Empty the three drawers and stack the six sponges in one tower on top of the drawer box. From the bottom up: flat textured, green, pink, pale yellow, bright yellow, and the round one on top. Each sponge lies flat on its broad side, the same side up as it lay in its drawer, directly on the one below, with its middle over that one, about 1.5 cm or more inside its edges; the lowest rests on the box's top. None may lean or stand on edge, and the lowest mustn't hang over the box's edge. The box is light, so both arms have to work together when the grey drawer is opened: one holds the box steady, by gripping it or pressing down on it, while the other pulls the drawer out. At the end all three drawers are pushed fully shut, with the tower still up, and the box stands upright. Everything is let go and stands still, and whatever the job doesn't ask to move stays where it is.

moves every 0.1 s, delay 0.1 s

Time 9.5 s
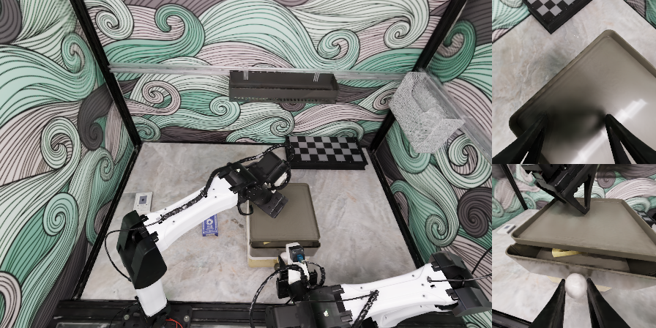C549 R530676320481542589598499522028 L521666360535586538575499433077

R520508458479506492500 L496509494496501504500
R517508454478504492500 L496509494496501504500
R513507452478503492500 L496509494496501504500
R513507465483503493500 L496509494496501504500
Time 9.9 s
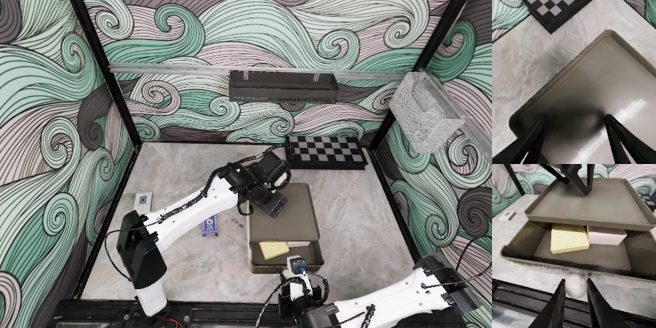C549 R530676308482556581598500522028 L521666360535586538575499433077

R511506467485503493500 L496509494496501504500
R509506469486502494500 L496509494496501504500
R508506467486502494500 L496509494496501504500
R508506475488502495500 L496509494496501504500
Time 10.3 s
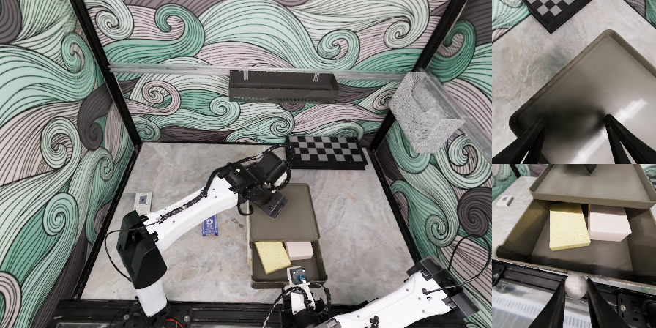C549 R530676299484566574598500522028 L521666360535586538575499433077

R507505477489501495500 L496509494496501504500
R506505479490501496500 L496509494496501504500
R505504478491501496500 L496509494496501504500
R504504480492501496500 L496509494496501504500
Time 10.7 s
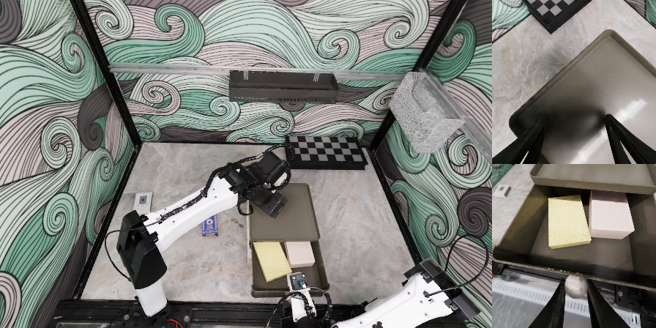C549 R531676293485571569598500522028 L521666360535586538575499433077

R504504481493500497500 L496508494496501504500
R503504483493500497500 L496509494496501504500
R503503483493500497500 L496509494496501504500
R502503483493500497500 L496509494496501504500
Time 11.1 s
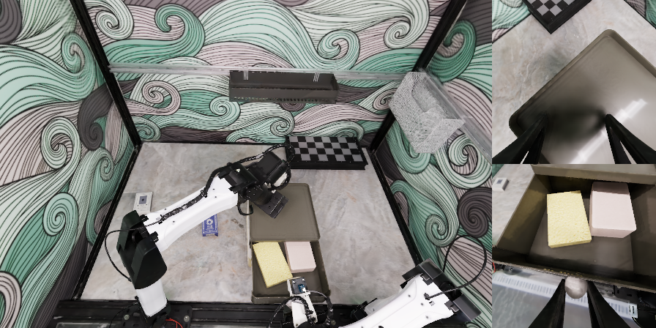C549 R531676290485574566598500522028 L521666360535586538575499433077

R502503485495500498500 L496509494496501504500
R502503488496500498500 L496509494496501504500
R502503491497500498500 L496509494496501504500
R502503491497500498500 L496509494496501504500
